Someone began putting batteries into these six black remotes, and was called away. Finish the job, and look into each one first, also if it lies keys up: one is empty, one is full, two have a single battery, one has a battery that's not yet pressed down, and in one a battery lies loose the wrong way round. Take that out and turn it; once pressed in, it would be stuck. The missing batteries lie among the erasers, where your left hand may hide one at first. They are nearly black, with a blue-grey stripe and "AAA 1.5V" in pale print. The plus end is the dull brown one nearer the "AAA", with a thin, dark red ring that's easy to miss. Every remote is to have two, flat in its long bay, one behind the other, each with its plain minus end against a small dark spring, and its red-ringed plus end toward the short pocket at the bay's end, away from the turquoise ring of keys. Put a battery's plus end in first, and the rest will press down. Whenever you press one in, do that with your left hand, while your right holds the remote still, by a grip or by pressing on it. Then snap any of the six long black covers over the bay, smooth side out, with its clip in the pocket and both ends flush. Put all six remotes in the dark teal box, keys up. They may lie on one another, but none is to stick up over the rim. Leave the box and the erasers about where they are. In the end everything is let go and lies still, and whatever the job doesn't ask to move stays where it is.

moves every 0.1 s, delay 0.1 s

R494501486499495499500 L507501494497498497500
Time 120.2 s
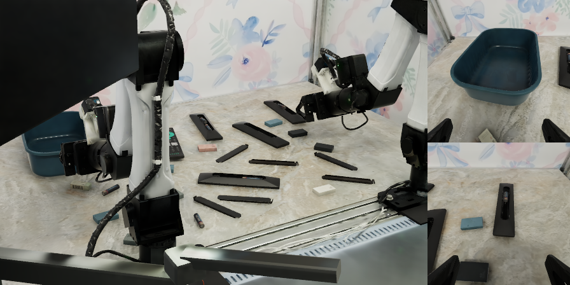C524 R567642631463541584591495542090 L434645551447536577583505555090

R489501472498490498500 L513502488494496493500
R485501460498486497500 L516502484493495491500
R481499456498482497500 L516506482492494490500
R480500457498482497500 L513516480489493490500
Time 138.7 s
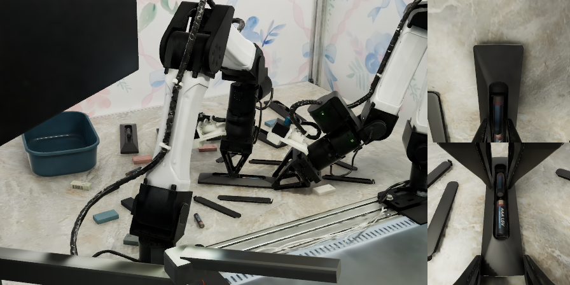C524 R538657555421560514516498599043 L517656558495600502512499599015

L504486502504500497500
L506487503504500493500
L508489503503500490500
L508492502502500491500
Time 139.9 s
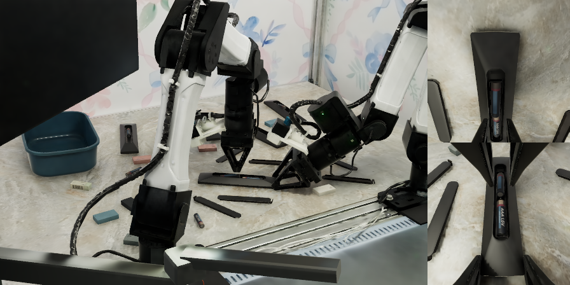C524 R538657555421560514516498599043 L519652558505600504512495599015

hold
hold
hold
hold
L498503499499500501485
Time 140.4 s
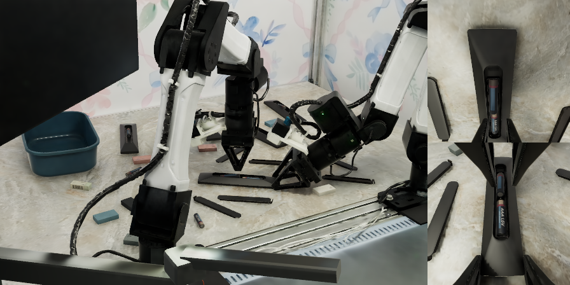C524 R538657555421560514516498599043 L520652558506600505512494599015

L497505498499500501485
L497505498
L497505498
L498503499
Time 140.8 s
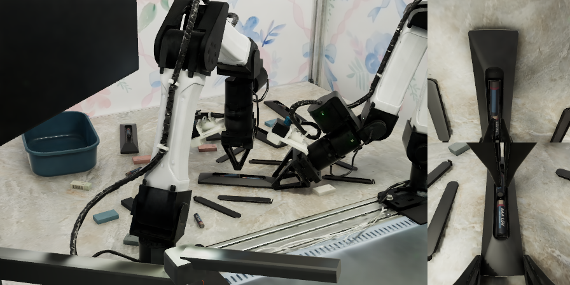C524 R538657555421560514516498599043 L519652558506600505512494599000

L498503499
L498508498498500502500
L497514498496500503500
L497518497495500503500
L497522496494500504500
L496526494493500504500
L495528492494500504500
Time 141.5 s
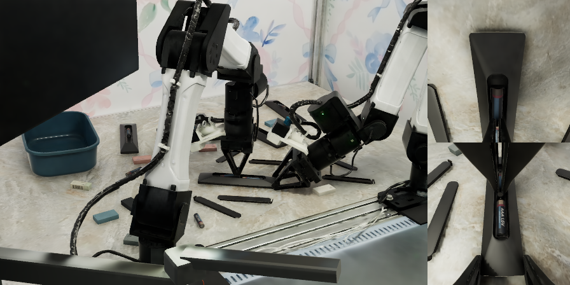C524 R538657555421560514516498599043 L519655558505600502512497599000

L494530490493500504500
L494528490493500504500
L494525490494500504500
L494525491494500504500
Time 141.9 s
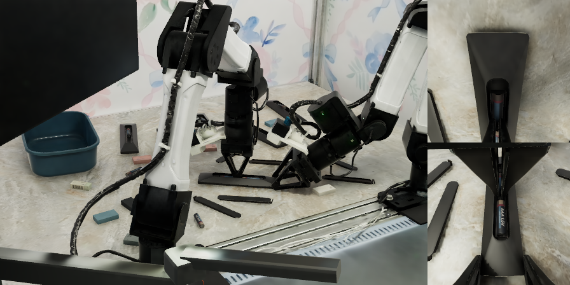C524 R538657555421560514516498599043 L519657558504600501512498599000

L495513495496500503500
L497503499498500502500
L497503499
L497503499
L497504499
L497504499
L497504499
L497504499
L497504499
L497504499
L497503499
L497503499
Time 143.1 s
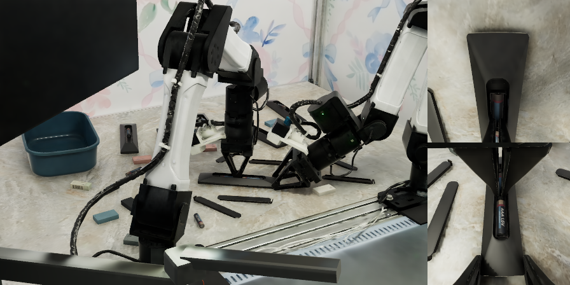C524 R538657555421560514516498599043 L519657558504600500512499599000

L498503499
L498503499
L498503499
L499491499
L500479500
L494470494500503500500
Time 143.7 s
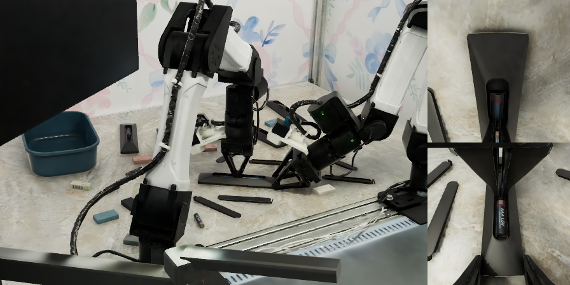C524 R538657555421560514516498599043 L519657558503600499512500599000

L491462489501506499500
L488466474502513498500
L488467464503519497500
L494475468503517497500
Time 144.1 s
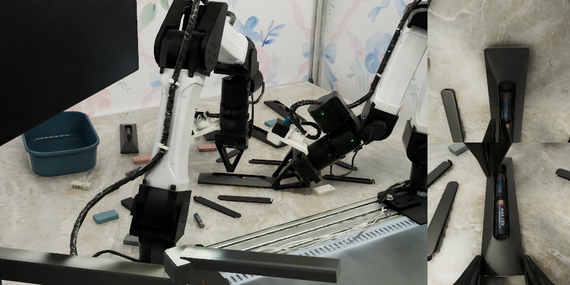C524 R538657555421560514516498599043 L515651554501600497518502598000

L497483469503519497514
L499491467504521497507
L500493472504518497500
L503491477506518496512
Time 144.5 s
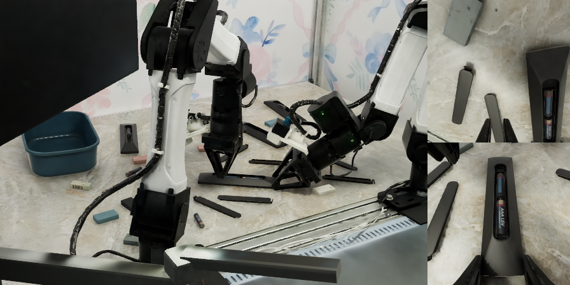C524 R538657555421560514516498599043 L510650541500600494534506594007

L506492483507518495516
L505496479506518495509
L506494485506514495500
L508496492507511495511
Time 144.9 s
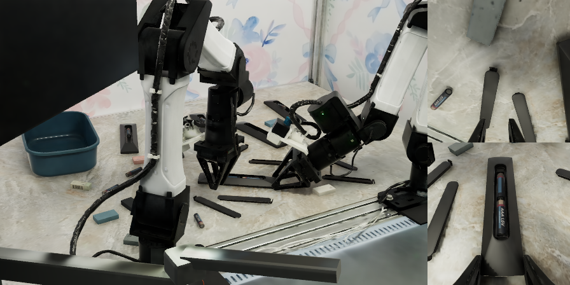C524 R538657555421560514516498599043 L507651532500600494547506588020

L510498496507509495511
L509500496506508496506
L509499498506507496500
L509498499506507495500
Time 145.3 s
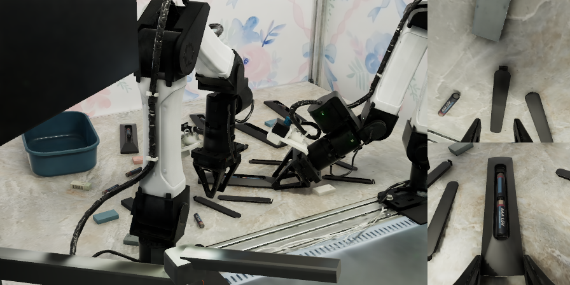C524 R538657555421560514516498599043 L506653528499600494554506584031

L509497499507506495500
L509497499507506495500
L510496500507505495500
L510494502506505495500
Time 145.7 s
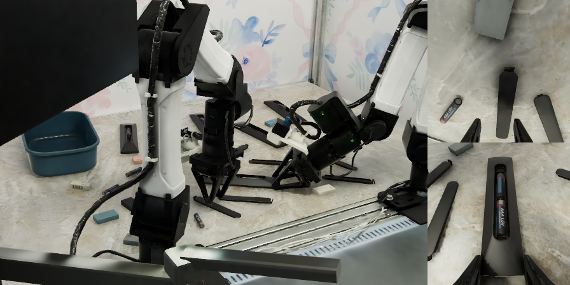C524 R538657555421560514516498599043 L506655526499600494557505582031

L510493503506504495500
L510492504506503495500
L510492503506502496500
L510491503506502496500
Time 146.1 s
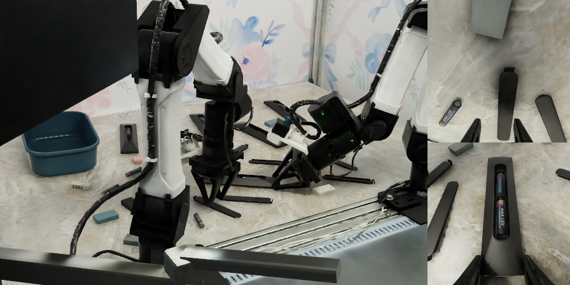C524 R538657555421560514516498599043 L506656526500600495558504581031

L510491503505502496500
L508492503504501496500
L506496502502500497500
L504499501
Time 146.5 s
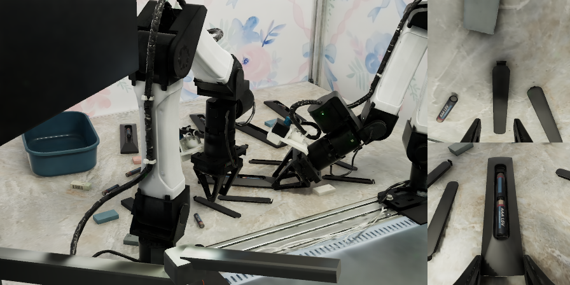C524 R538657555421560514516498599043 L507654527502600499560500580031

L504500500
L502500499
hold
hold
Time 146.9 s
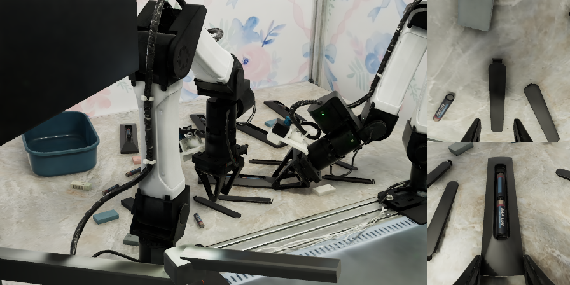C524 R538657555421560514516498599043 L508654527503600500560498580031

hold
hold
L500506499
L501511499
L501514499500500500500
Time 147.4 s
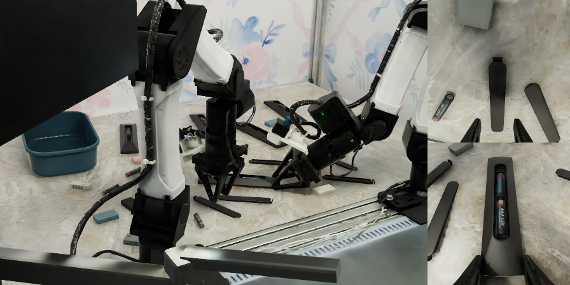C524 R538657555421560514516498599043 L508654527504600499560498580031

L502512500
L502512501
L501512501
L500514501
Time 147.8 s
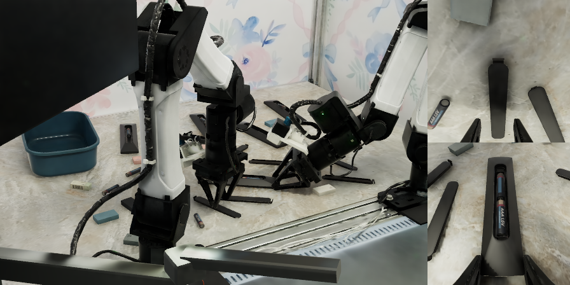C524 R538657555421560514516498599043 L509657526504600501560497580031

L500513500
L500512500498500501500
L499510499497500501500
L499509499497500501500
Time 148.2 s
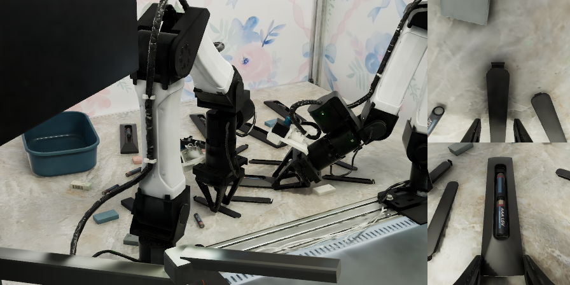C524 R538657555421560514516498599043 L509659526504600500560497580031

L499507498
L499506499
L498505499
L498505499
L498505498
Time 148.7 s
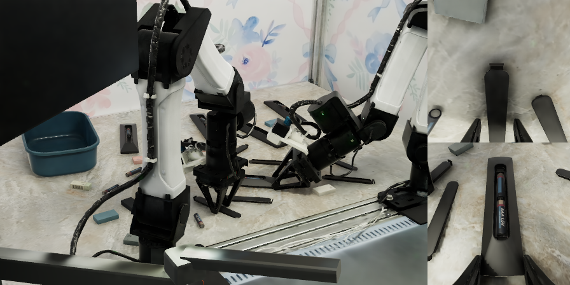C524 R538657555421560514516498599043 L509660526504600499560498580031

L498504499
L499503499
L499503499
L499503499
L499503499
L499503499
L499503499
L499503500
L499503499
L499503499
L499503499
L499503499499500501479
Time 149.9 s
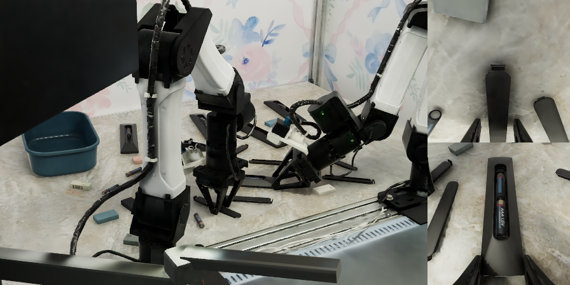C524 R538657555421560514516498599043 L509660526504600499560498580031

L499503499499500501479
L498503499499500501488
L498503499499500501494
L498503499499500501494
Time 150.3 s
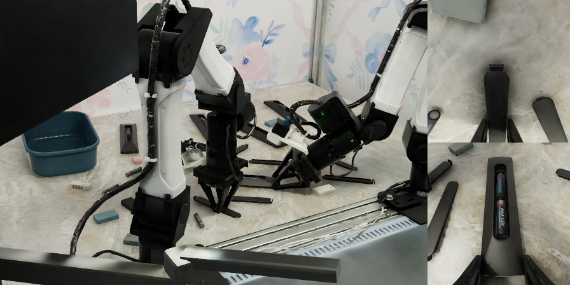C524 R538657555421560514516498599043 L509660526504600499560498580017

L498503498499500501494
L500488502499498500504
L501472505499497500500
L506462519499489499500
L512457531501481497500
L513468537500477497500
L511481535499475498500
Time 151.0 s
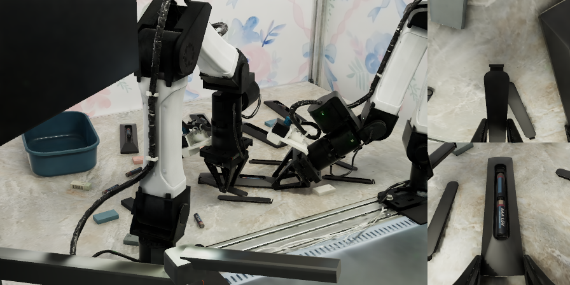C524 R538657555421560514516498599043 L513651535506600502553495585017

L508490526498478498500
L509493528499478498500
L511493532500478497500
L511493533500479497500
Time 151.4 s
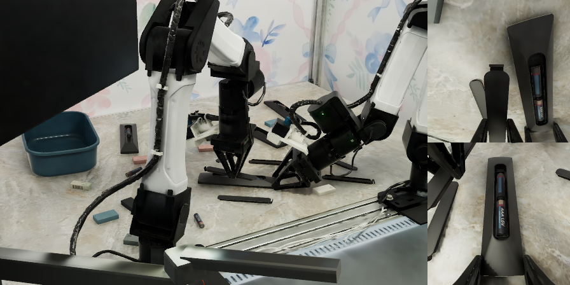C524 R538657555421560514516498599043 L517649545508600502535495594017

L511498528501482497500
L509501520500485498500
L509503517500488498500
L509502517501490498500
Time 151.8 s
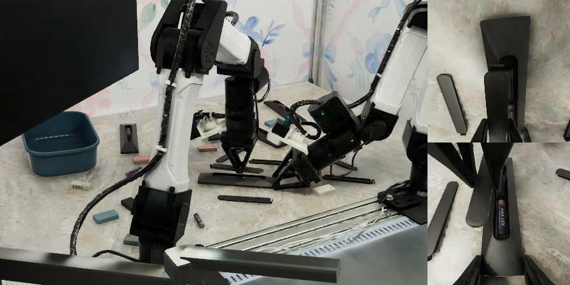C524 R538657555421560514516498599043 L521651554509600503520496598017

L507498514502493498500
L505498510502495498500
L503499506501497499500
L503499505
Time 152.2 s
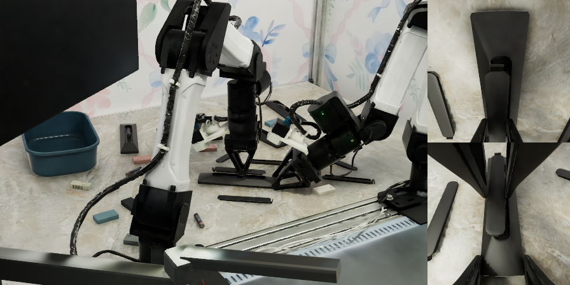C524 R538657555421560514516498599043 L522653556509600502514496599017

L502501504500498500500
L502501504
L501501504500498500500
L501500504
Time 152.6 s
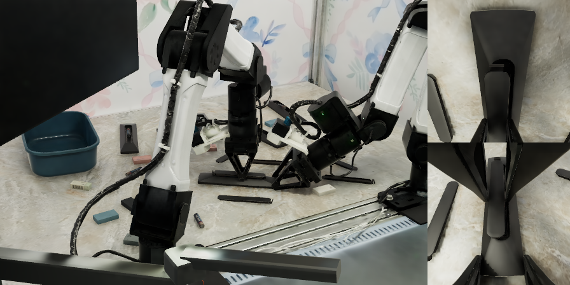C524 R538657555421560514516498599043 L522655556508600501513498599017

L501500503500499500500
L501498503
L501498504
L501498504
L501498503
L501498503
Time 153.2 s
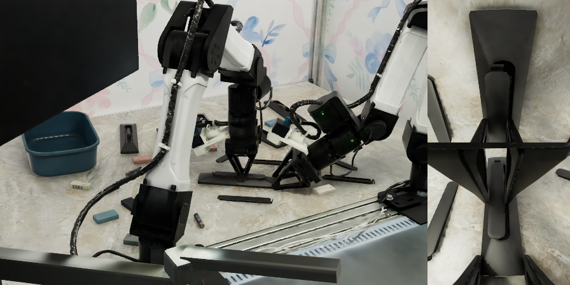C524 R538657555421560514516498599043 L522656556508600500512499599017

L501498503
L500499503
L500499502
hold
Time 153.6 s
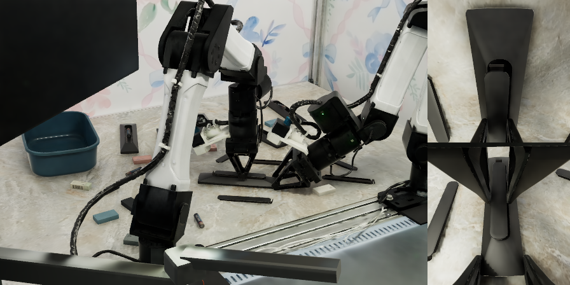C524 R538657555421560514516498599043 L523656557508600501512498599017

hold
hold
L499499501
hold
L499499501500499500500
L499499501
L499499501
L499499501
L499499501
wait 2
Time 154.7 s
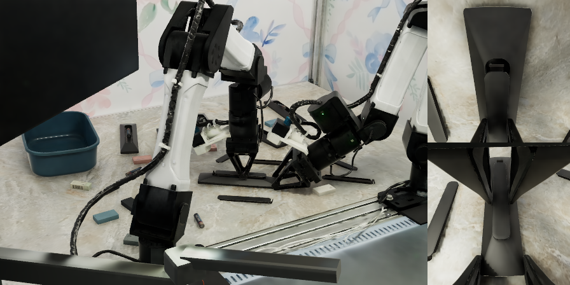C524 R538657555421560514516498599043 L523656557508600501512498599017

hold
hold
L499499499500500500514
L499499499500500500513
L499499499500500500509
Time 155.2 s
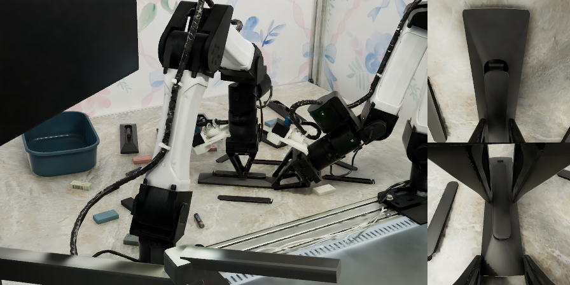C524 R538657555421560514516498599043 L523655558508600501511498599024

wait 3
L501493500502500500500
L501487502503500499500
L501484502504500499500
L502482503505500498500
L502483504505500498500
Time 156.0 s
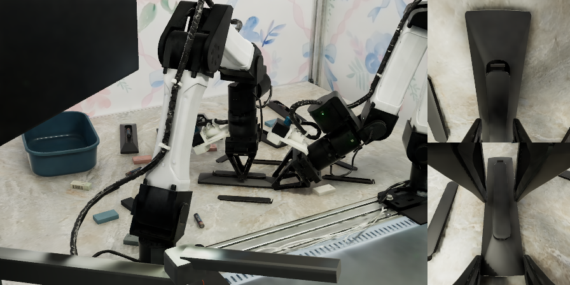C524 R538657555421560514516498599043 L522655557508600501511498599029

L502486503505500498500
L502489502503500499500
L501491502503500499500
L501491502503500499500
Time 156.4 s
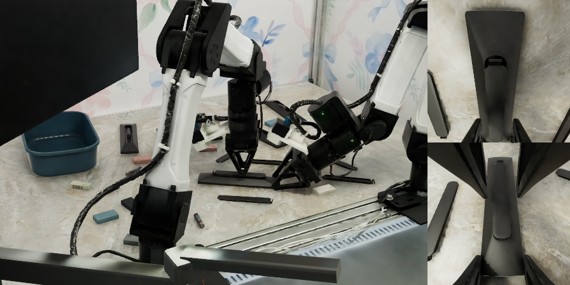C524 R538657555421560514516498599043 L523653558509600503511496599029

L501491502503501499500
L501492502
L501495501
L501498501
hold
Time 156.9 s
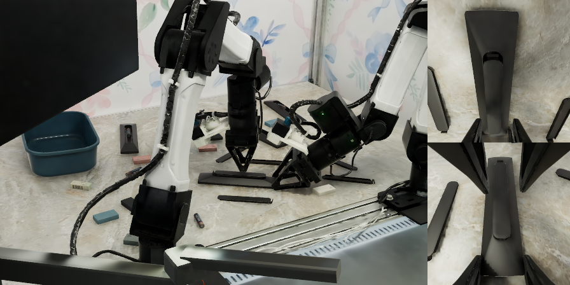C524 R538657555421560514516498599043 L523651558510599505511494599029

hold
L495500501
L490500501500500502500
L480500502500500503500
L472500502500500504500
L468503501499500505471
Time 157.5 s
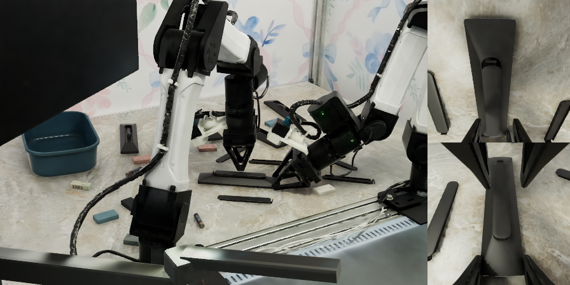C524 R538657555421560514516498599043 L520651559510599506510493599029

L469508499498501506471
L478514496496502505489
L487519493495502505500
L492521492494502504500
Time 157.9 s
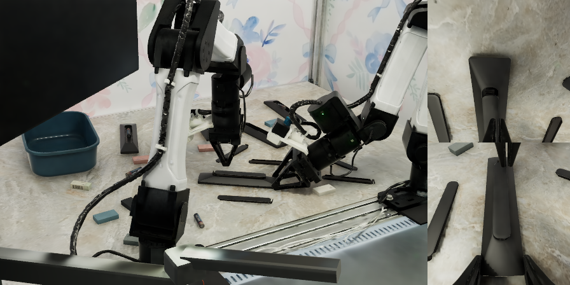C524 R538657555421560514516498599043 L513651560507600506510494599000

L494524492493502504500
L493533489491501504500
L492540486490501505500
L491544483490501505500
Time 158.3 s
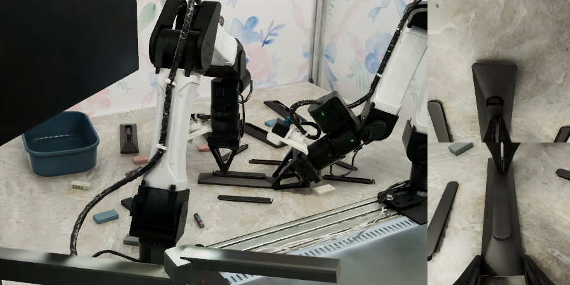C524 R538657555421560514516498599043 L512654559505600502511497599000

L490547481489501505500
L490544481489501505500
L491543481489501505500
L492533486491501504500
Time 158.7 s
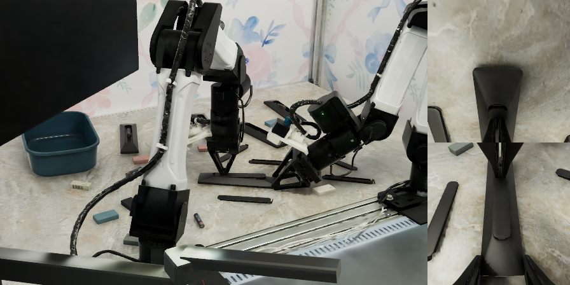C524 R538657555421560514516498599043 L512656559505600502511498599000

L493523490494501504500
L495513494496501503500
L496503498498501502500
L496503498498501502500
L496504498498501502500
L496505498498500502500
L496505498498500502500
L496504498498500502500
L496505498498500502500
L496505498498500502500
L497504498
L497504499
L498504499
L498504499
L499504499
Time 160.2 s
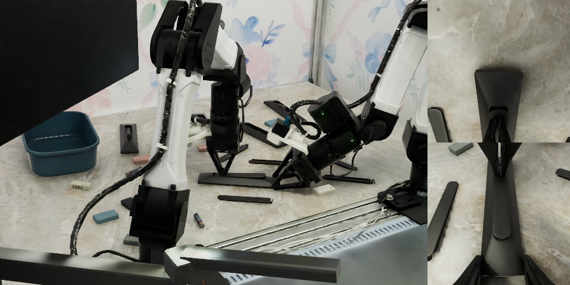C524 R538657555421560514516498599043 L511656558504600501511499599000

L499504499
L499504499
L499504499
L499503499
L499503499
L499503499
L499503499
L499503499
L499503499
L500491502503500500500
L501479505507500499500
L500479505506500499500
L500480505506500499500
L513480503505500492500
L527480501504501485500
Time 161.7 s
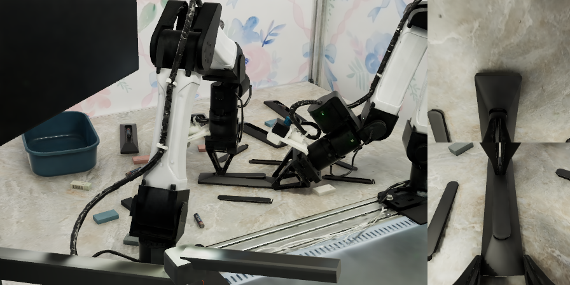C524 R538657555421560514516498599043 L510656559502600501511498599000

L540479499502501478500
L550479498502501473500
L555482498502501471500
L557486498502501470500
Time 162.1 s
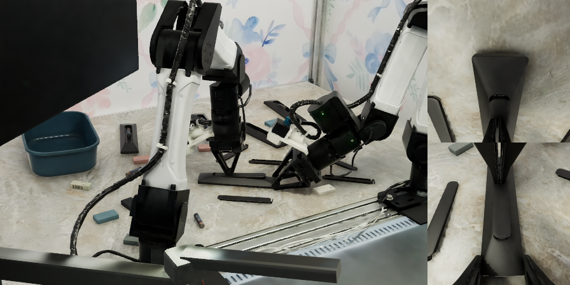C524 R538657555421560514516498599043 L516655558515599499510499599000

L548486497502501476500
L539487497502502482500
L530493496500502487500
L523500494498501491500
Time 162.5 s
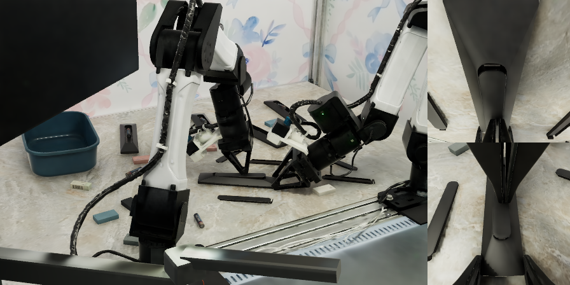C524 R538657555421560514516498599043 L524654558531595500510497599000

L518504494497501493500
L515508493496501495500
L510521488494501498500
L504534483492501501500
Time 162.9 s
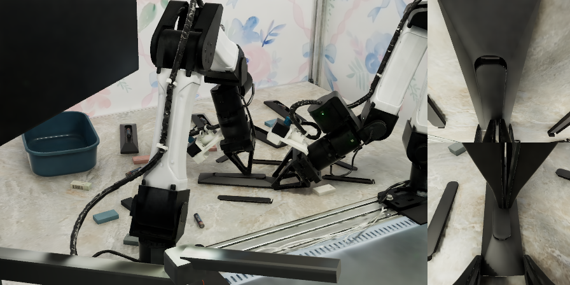C524 R538657555421560514516498599043 L525654558531595499510498600000

L499544478490501504500
L494552472488501508500
L494551473488501507500
L494547474489501507500
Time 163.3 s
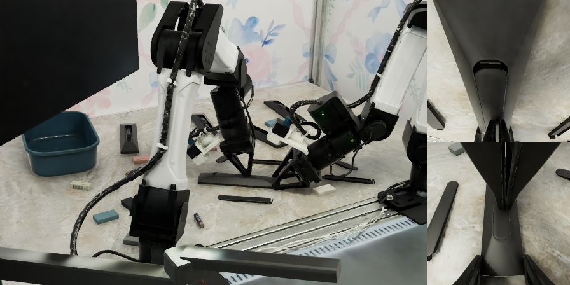C524 R538657555421560514516498599043 L525655558532595499509498600000

L500535479492501504500
L506523484494501501500
L511510489496501498500
L515500493497501495500
L515503492497501495500
L515503493497501496500
L514504493497501496500
L514504493498501496500
L514504493498501496500
L514504493498501496500
L514504493498501496500
L514504493498501496500
L514504492498501496500
L514504493498501496500
L514504493498501496500
L514504493498501496500
L514504493498501496500
L507491496499501498500
L500479500500500500500
L495470500504500500500
L492462501509500498500
L491459503518501496500
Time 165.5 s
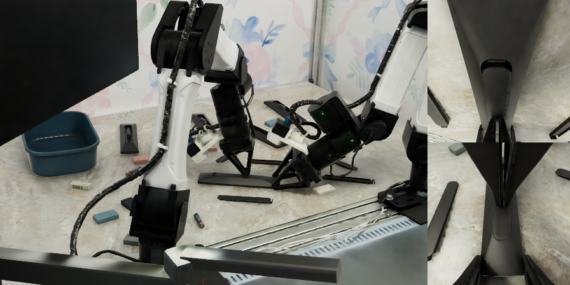C524 R538657555421560514516498599043 L524654558530595497509500600000

L490456504525501495500
R495488501499500504490 L491458508530501494514
R491475502498501509490 L494460514534502494507
R488469502492504514490 L494462518535502494518
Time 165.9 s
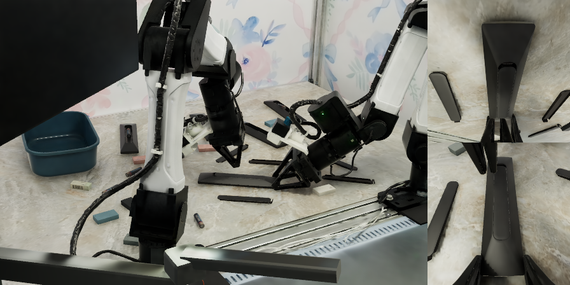C524 R538656555421560514516498599043 L518647554530594512509484598006

R484464502487507519490 L494461519537502494511
R483466503482509520490 L493459522538502493525
R483465503480510522490 L493458522539502493516
R480461503478510524490 L493456523539502493525
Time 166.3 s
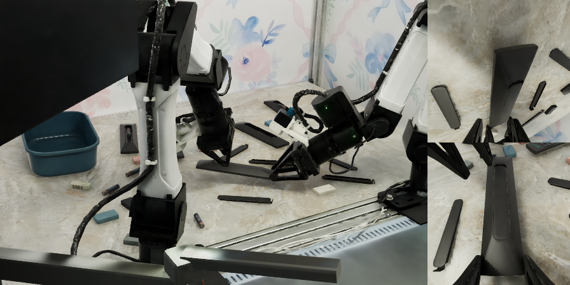C524 R536651556417554513523511597043 L512644553532588535508461592031

R479460503478510524490 L494455523540503494516
R479460504477510524490 L494453522540503494525
R479459504477510524490 L494451522541504494516
R480459505477510524490 L494448522542504494525
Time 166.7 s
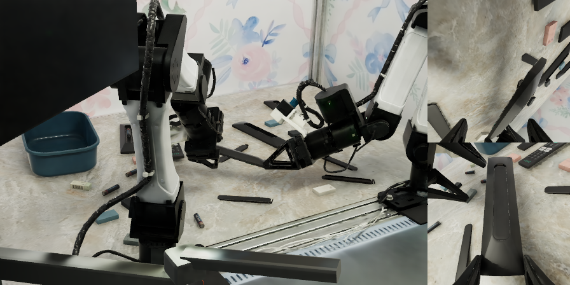C524 R533646557411544513530534589043 L506642554532575557506438578063

R480459505477511523490 L494446521543505494516
R479458505477511523490 L496444521543506494509
R478457506477511523490 L496441521544507495500
R476456508477512524490 L498438521544507496500
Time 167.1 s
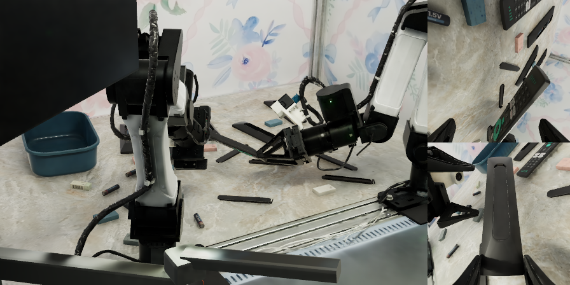C524 R530642559408536514534560572043 L499640557532556577503419558083

R474454507477513524490 L499436520544507496500
R474453507478513525490 L501436519543507497500
R475452508478514525490 L502439518541507498500
R476454510478514524490 L503440517540507498500
